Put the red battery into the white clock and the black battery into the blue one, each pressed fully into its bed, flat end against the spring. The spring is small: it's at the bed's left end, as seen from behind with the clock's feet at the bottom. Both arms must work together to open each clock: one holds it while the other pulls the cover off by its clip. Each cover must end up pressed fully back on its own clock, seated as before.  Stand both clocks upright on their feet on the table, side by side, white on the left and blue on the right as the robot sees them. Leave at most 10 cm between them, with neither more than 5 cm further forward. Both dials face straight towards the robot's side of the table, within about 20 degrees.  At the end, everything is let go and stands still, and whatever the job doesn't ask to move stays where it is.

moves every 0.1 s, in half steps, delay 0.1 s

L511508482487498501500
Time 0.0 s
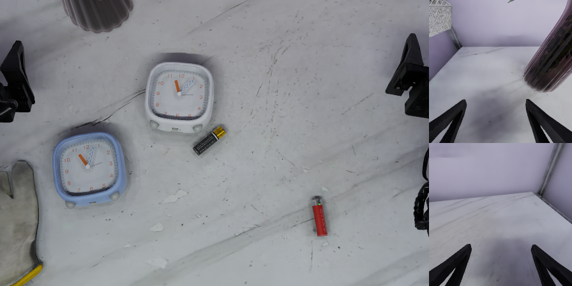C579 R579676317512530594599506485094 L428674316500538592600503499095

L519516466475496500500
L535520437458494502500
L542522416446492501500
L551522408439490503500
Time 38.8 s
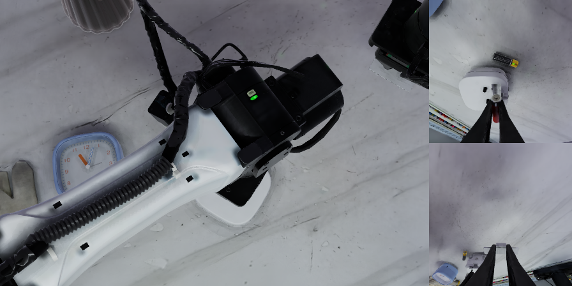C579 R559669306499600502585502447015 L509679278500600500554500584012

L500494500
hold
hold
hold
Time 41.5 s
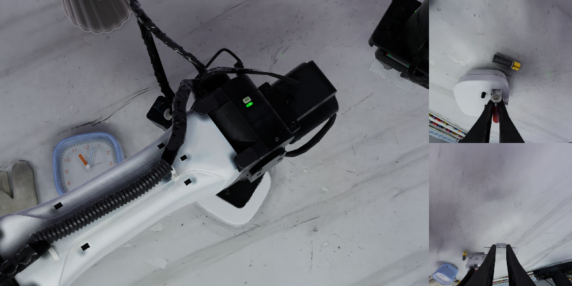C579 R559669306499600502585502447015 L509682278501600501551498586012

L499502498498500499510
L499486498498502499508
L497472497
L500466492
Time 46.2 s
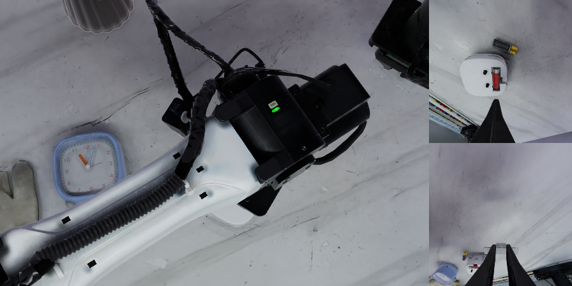C579 R559669306499600502585502447015 L514675275502600500552499586000

L494496498
L496496499
L498496499
L498496499
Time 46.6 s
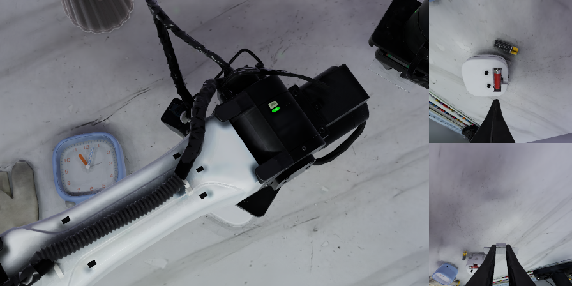C579 R559669306499600502585502447015 L514675275501600500552500585000

hold
hold
hold
hold
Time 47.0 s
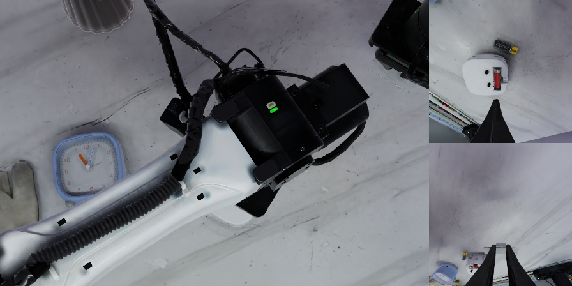C579 R559669306499600502585502447015 L514674275502600500553499585000

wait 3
L493506511502500499500
L487510519
L480518528503500495500
L481522534506500493500
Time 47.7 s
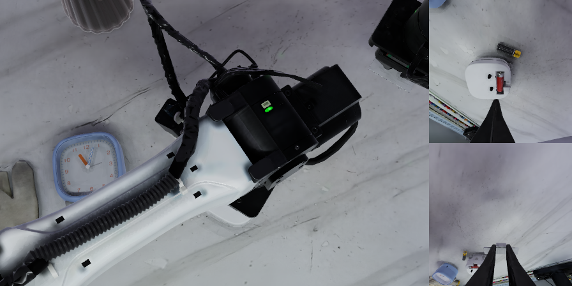C579 R559669306499600502585502447015 L511676275500600499552501585000

L487532526505500495500
L500538516503502497500
L509546506502502499500
L508552500499502502500
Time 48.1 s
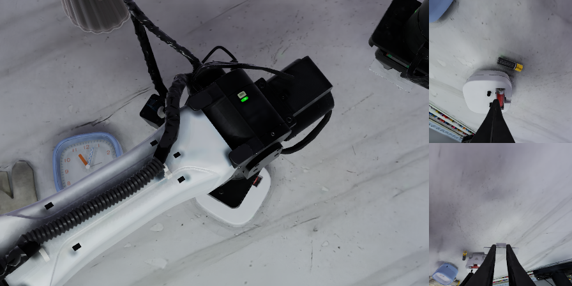C579 R559669306499600502585502447015 L507681277500600499552501585000

L500562492494500507500
L493568488491500512500
L486576482487500517500
L479586476484500523500
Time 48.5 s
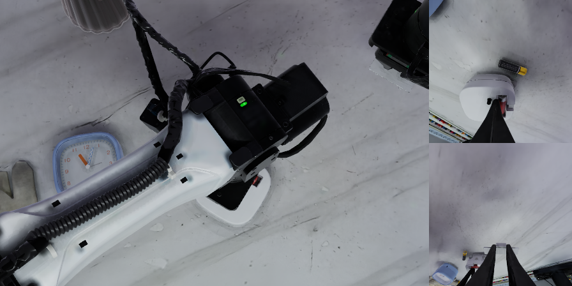C579 R559669306499600502585502447015 L507684277499600499552501585000

L487564486490500516500
L495542495494500509500
L500512500497500505500
L503480505500500500500
L505454505501500498500
L509430506503500497500
L513440507503500495500
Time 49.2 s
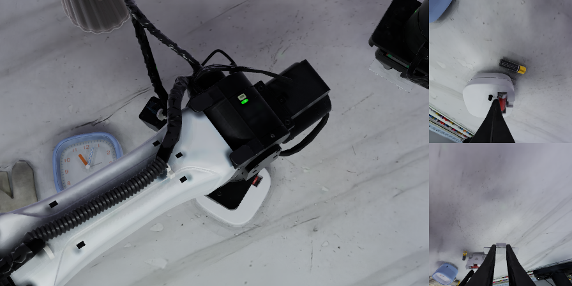C579 R559669306499600502585502447015 L507679277499600499552501585000

L511458505
L506482502
L506492500
L506496502
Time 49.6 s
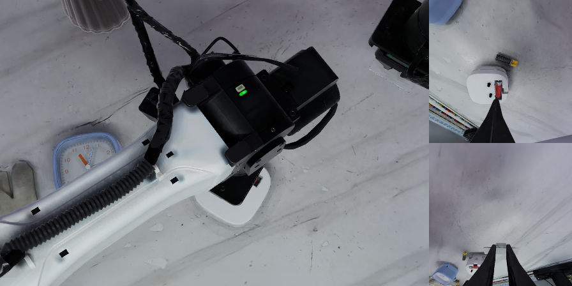C579 R559669306499600502585502447015 L508674278501600500552500585000

L508496502
L509496504
L509496504
L510500503
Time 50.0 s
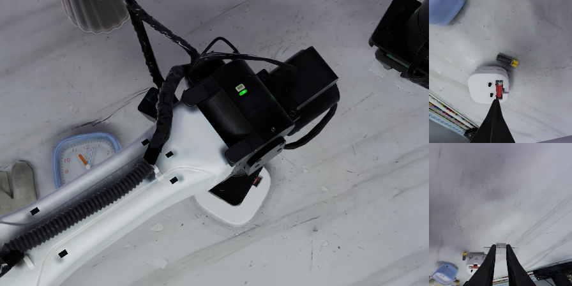C579 R559669306499600502585502447015 L508673278501600500552499585000

L506504502
L502508501
L500508500
L501510498
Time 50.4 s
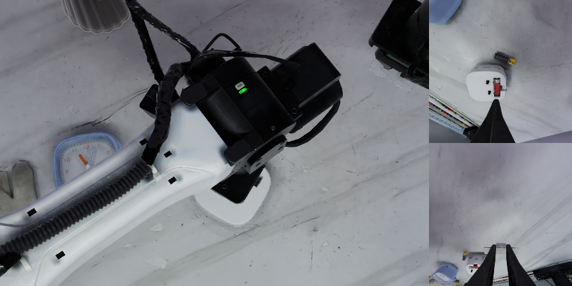C579 R559669306499600502585502447015 L509673278502600501552498585000

L501510498
L500510500
L500508500
hold
hold
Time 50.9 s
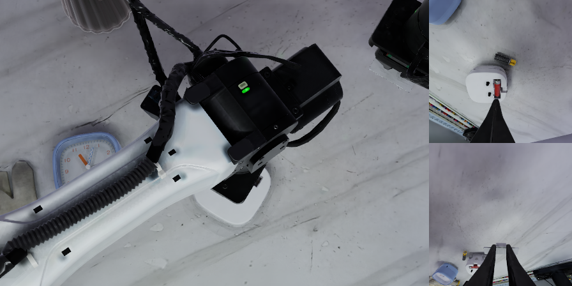C579 R559669306499600502585502447015 L509674278501600500552500585000

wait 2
L499510504502502499500
L498522506
L496538507
L496550507
L497552505
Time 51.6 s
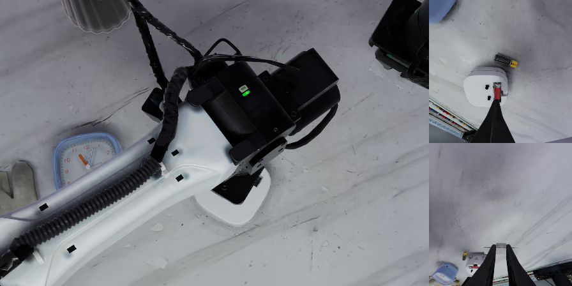C579 R559669306499600502585502447015 L508678278500600500552500585000

L497554503500500500500
L499562489494502500500
L502570476487502503500
L498588458478504507500
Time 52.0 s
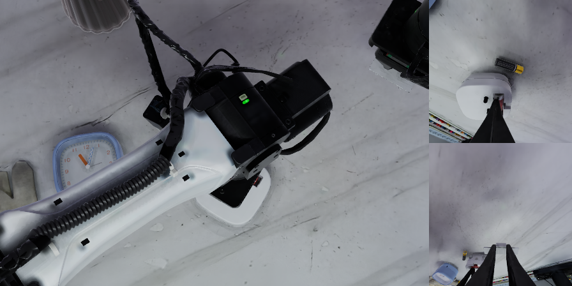C579 R559669306499600502585502447015 L508684277501600499553501585000

L494604445470504511500
L489592454475504510500
L488582460479502509500
L485548480487502509500
L482514499498500508500
L480480505502498507500
L479446511505498505500
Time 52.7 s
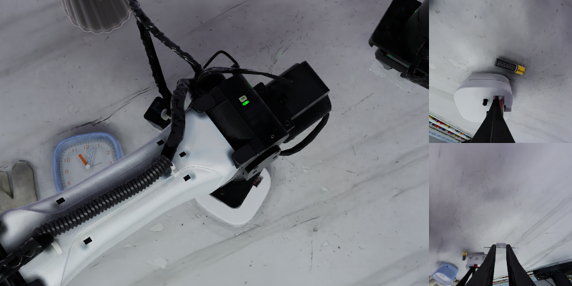C579 R559669306499600502585502447015 L508684277501600499553501585000

L486432505503500503500
L493428502502500499500
L494450500
L494468500502500499500
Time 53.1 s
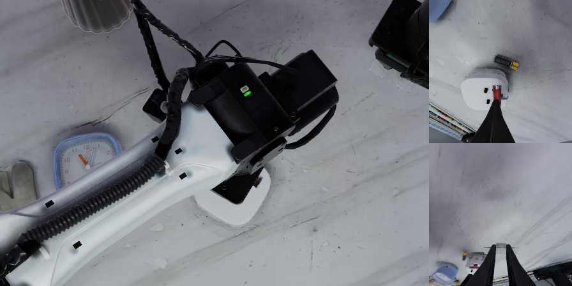C579 R559669306499600502585502447015 L508677278500600499552501585000

L496478501
L495482503
L495482503
L495482503
L495482503
L495482503
L495482503
L496482501
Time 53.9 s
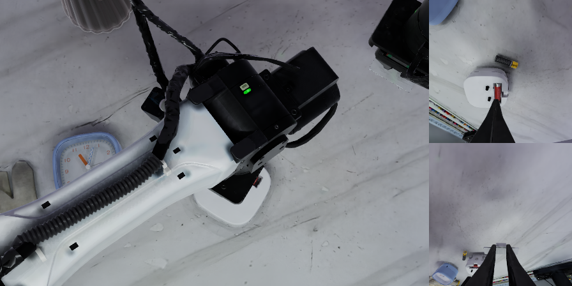C579 R559669306499600502585502447015 L508676278500600499552500585000

L498486501
L498494499
hold
L498504499
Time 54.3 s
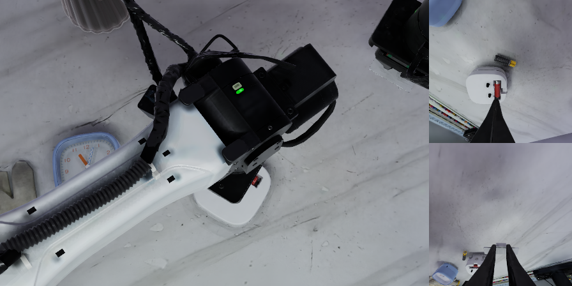C579 R559669306499600502585502447015 L508674278501600501552499585000

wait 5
L495494495502510507500
L492486492505518514500
L486478490518540525514
L486472492529558532513
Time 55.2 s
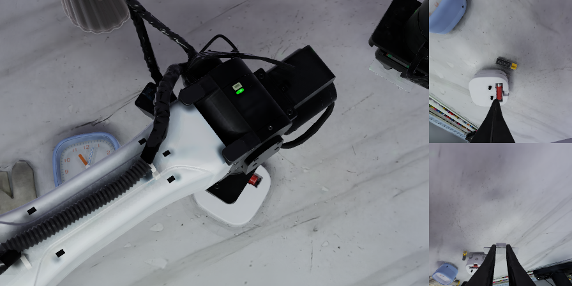C579 R559669306499600502585502447015 L505673278496600503558500582002

L498480491546578537531
L505484495559588536521
R496498499 L509488498568592532532
R493498496 L520486503575592523522
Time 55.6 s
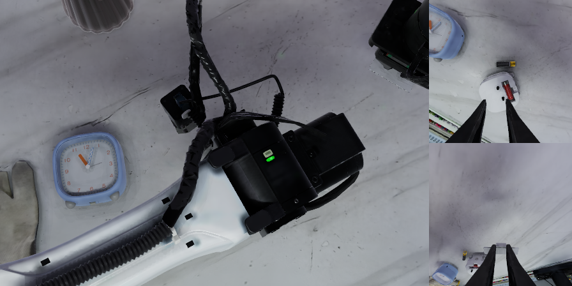C579 R559669306499600502585502447015 L504673272483594529587500550043

R472496487504502501490 L528482505578590512532
R450492477506504502490 L538476506580588504522
R414496457506508502490 L541474502574580494529
R391498449508510502490 L545474501569574487518
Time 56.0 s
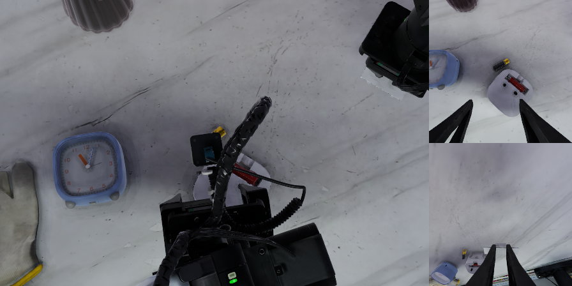C579 R552669302499600501585502447015 L501675267497579561600501504083

R378510437506512502490 L543478501559562480510
R375518433502512501490 L544482499549552478500
R374526434500512500490 L552476499544548472500
R373528438500512500490 L555474496541548469500
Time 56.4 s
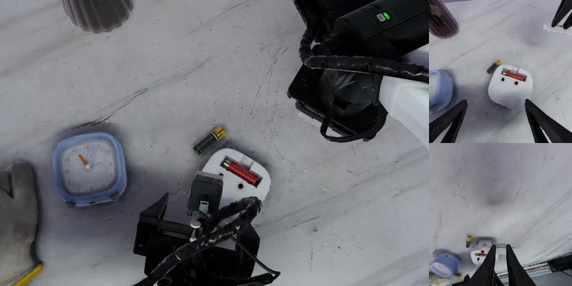C579 R531671289499600500585501448015 L500679264518565574596503474093

R386538444500510500490 L547480494539546469500
R400550449499508498490 L546482491537546468500
R434556466499506498490 L539490492528540472500
R461552482 L534494490521534476500
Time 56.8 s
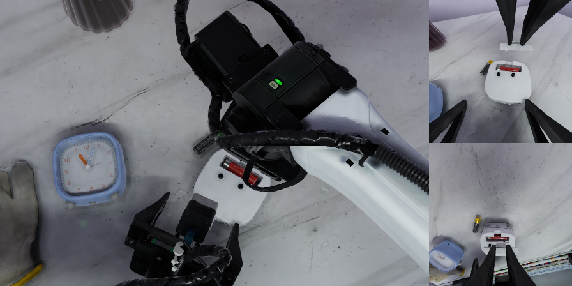C579 R514675279498600500586501449015 L498684262537553577589505454093

R488532499 L532486496514520479500
R500516508 L530478497507508481500
R502512509 L531470502505504483500
R502512507 L527476501502502484500
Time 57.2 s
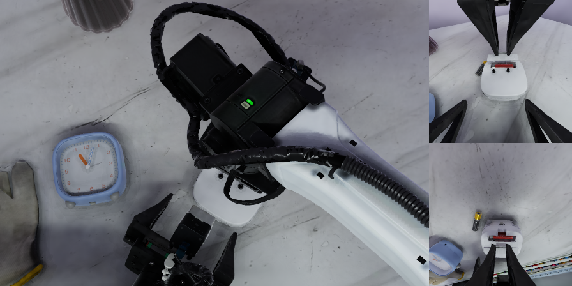C579 R512677278498600500585502448015 L499685262543549576586505449093

R503512505 L527476501502502484500
R503512505 L527476501502502484500
R502512507 L527476501502502484500
R502512507 L526476503502502484500
R503512505 L524478502502502486500
R503510505 L520484501501502490500
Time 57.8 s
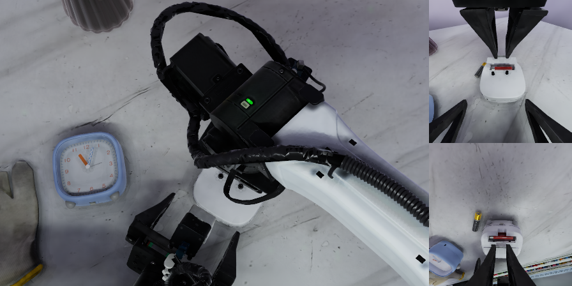C579 R512678278498600500585501447015 L500683262545547576586502449093

R501506504 L515492500500502494500
R501504502 L506500500
L501504498
L499506498
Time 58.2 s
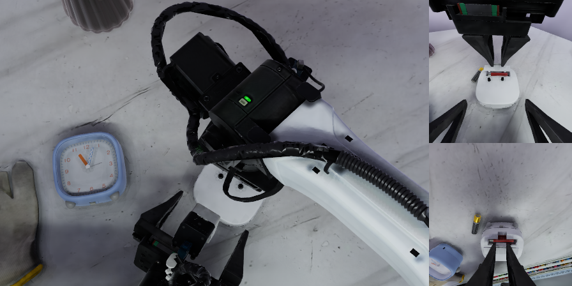C579 R512679279499600500585501447015 L502681262547544576585498448093

L498508499
L496506499
L496506499
hold
L498504501
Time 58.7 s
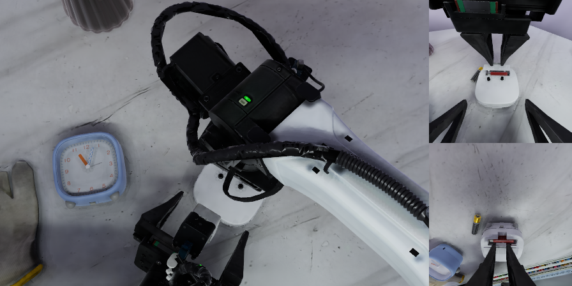C579 R512679279499600500585501447015 L502682262547545576585499448093

L498504499
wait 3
R501502498
R501506498501500502490
R501512498
R501514496
R498512499
R496514501
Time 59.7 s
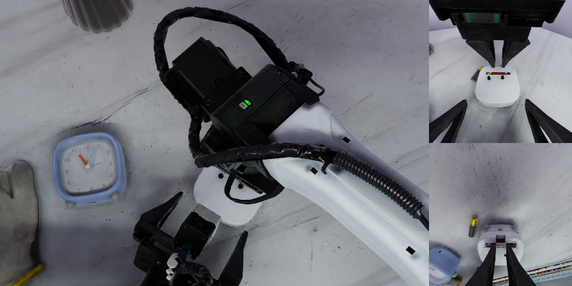C579 R513681278499600500585500447015 L502682262547545576585499448093

R498518499500500500490
R501524498
R506534491495500495490
R510542486492500492490
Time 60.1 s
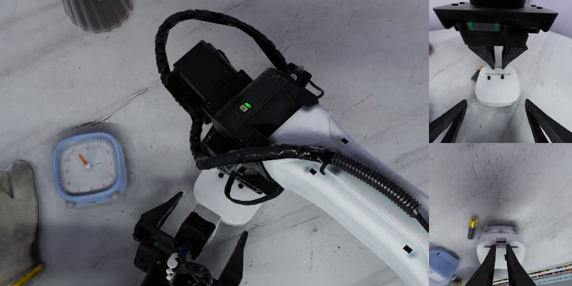C579 R513683278499600500585501447015 L502682262547545576585499448093

R512536485492500492490
R512534485490500491490
R504516493497500497490
R496496501501500502490
R498502499
R498506499500500500490
R498506499
R498506499
R498506499
R498506499
R498506499
R498506499
R498506499
R498506499
R498506499
R498506499
R500506500
R500506500
R501506498
R501502498500500500514
R501498498500500500513
R501488496498500499511
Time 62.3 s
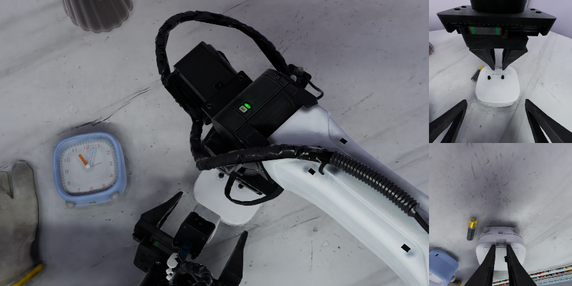C579 R512683279498600501584502446027 L502682262547545576585499448093

R506480491
R509458488 L499504502502500499500
R512438485495500495500 L499508502504500499500
R520412487497494497500 L501508502507500496500
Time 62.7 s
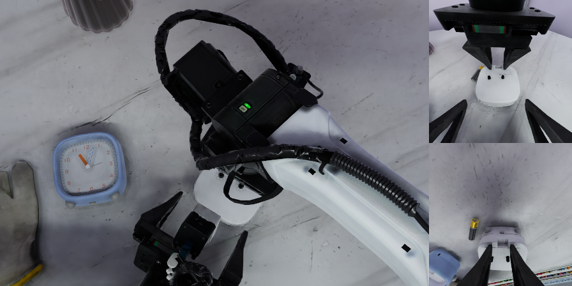C579 R512682279499600500584501446027 L502683262546545576586500448093

R523394490498488499500 L502506501508502494500
R551406480502468501513 L500506500510502492500
R575420472505450503513 L498508499510504492500
R610442452505428503535 L501508498510504492500
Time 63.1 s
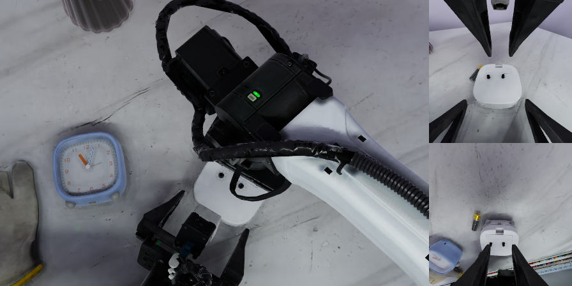C579 R517673278499600500589501454039 L502685263547542578586500449093

R629464440506412502528 L501506498510504492500
R620474444504418501540 L504504499510504492500
R601476454505430503528 L504506499508504494500
R560476474505454503517 L511502507505504495500
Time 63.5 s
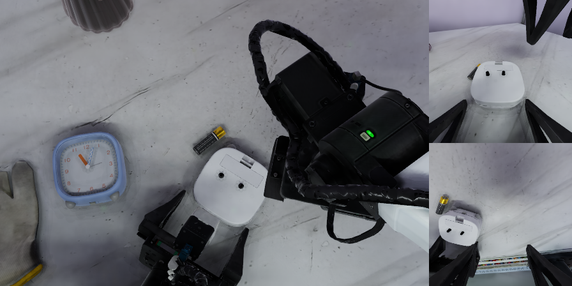C579 R537671268500600499599500485093 L503688263548539579585500448093

R534480482503472503500 L515500512505506495500
R508480494503484503500 L521496522505506497500
R499480496503492503500 L528496528503508497500
R499478498503494503500 L529494530503508497500
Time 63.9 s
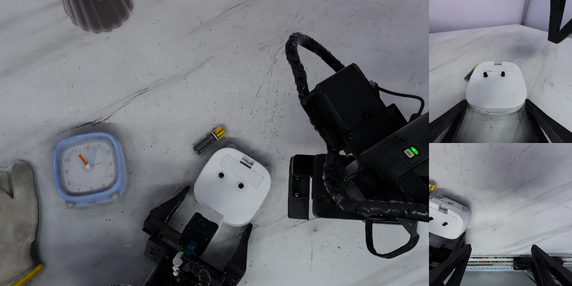C579 R541672267500600499600500494094 L505689266548537579586500448093

R499478498503496503500 L528498528502508499500
R499478498503496503500 L522502520502508501500
R499478498503496503500 L515502512500506500500
R499478498503496503500 L508498502500506500500
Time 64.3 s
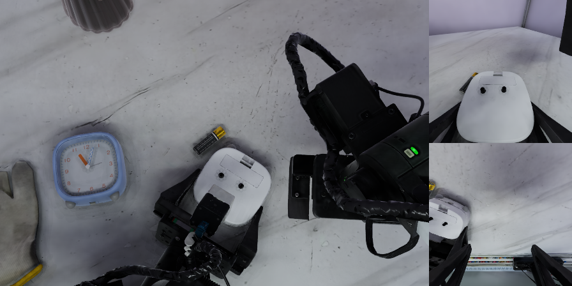C579 R541672267500600499600500494094 L508689271548536580586500448093

R499478498503496505500 L503498495
R501478498503496505500 L502498494
R499480498 L502498494
R499486498 L502500494
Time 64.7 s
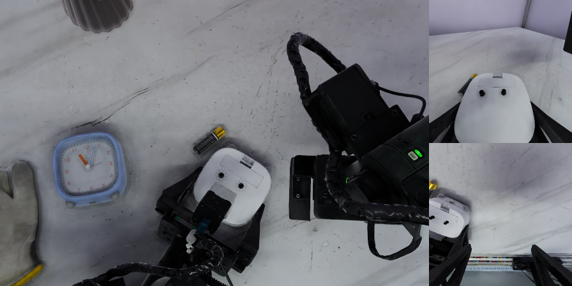C579 R541670267499600501600501496094 L508689271548536580586499448093

R499492498 L502500494
L502500494
L501498496
L501498496
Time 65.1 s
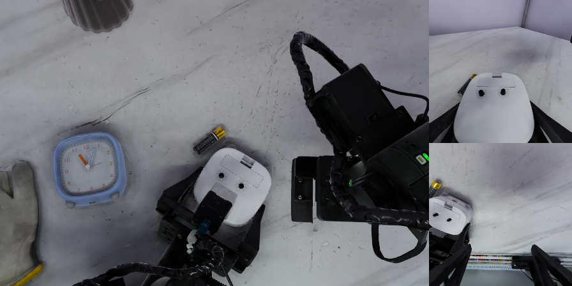C579 R541669266499600501600501496094 L508689271549536579585500447093

hold
L501496498
L500494500
L500494500
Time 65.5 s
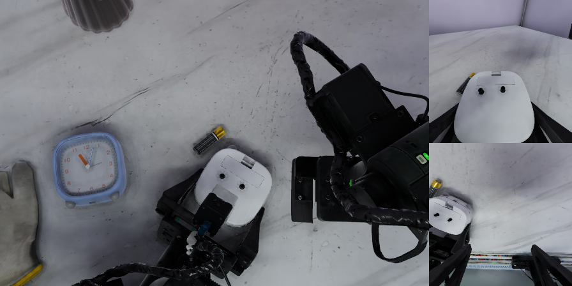C579 R541669266499600501600501496094 L508690270550537578584500446093

L499494502
L501494502
L501496502
hold
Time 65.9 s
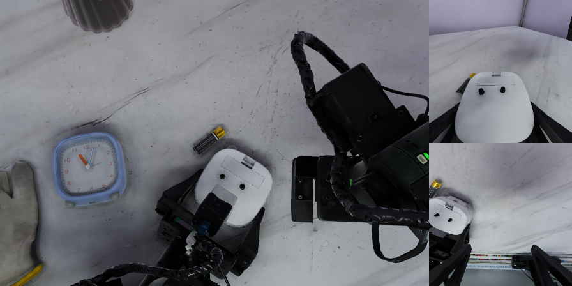C579 R541669266499600501600501496094 L508689270551536578584500446093

hold
L499498502501498498485
L499498502501498498485
L499498502501498498487
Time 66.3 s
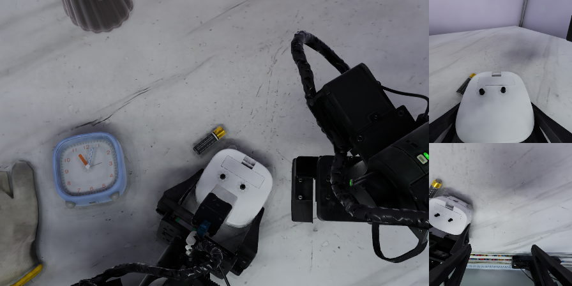C579 R541669266499600501600501496094 L508689270551536578584500446091

L499498502501498498487
L499498502501498498488
L502492501
L502486501
L500486500496500501490
L500488500490500506490
L497486497485500511490
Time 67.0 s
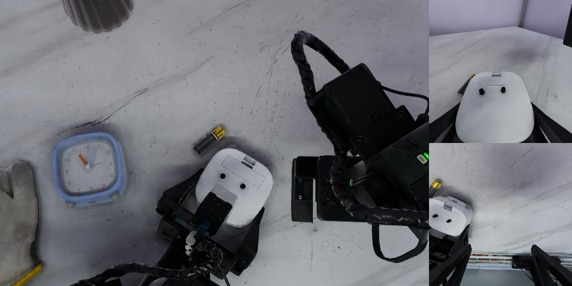C579 R541669266499600501600501496094 L508687270550537578584499446091

L495488497480500515490
L495484495477502517490
L496486493477502519490
L494490490476502521490
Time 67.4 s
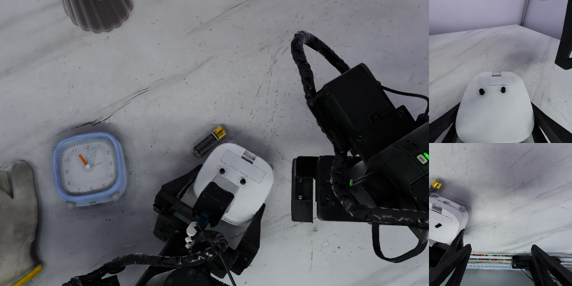C579 R541669266499600501600501496094 L508680271549544576585498447091

L490492489476502521490
L478500482466496526490
L463506474459492531490
L448514460444484539490
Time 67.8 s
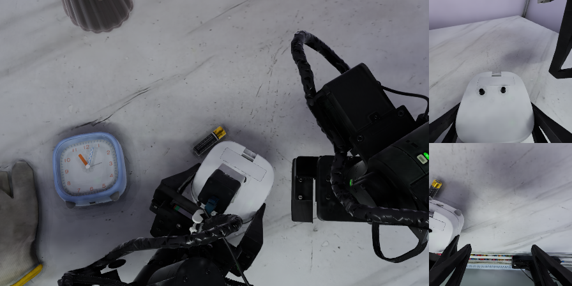C579 R541669266499600501600501496094 L507676270544556570585498448091

L432524449433478545490
L426532442425474549490
L420538434421474550490
L423532430418474547490
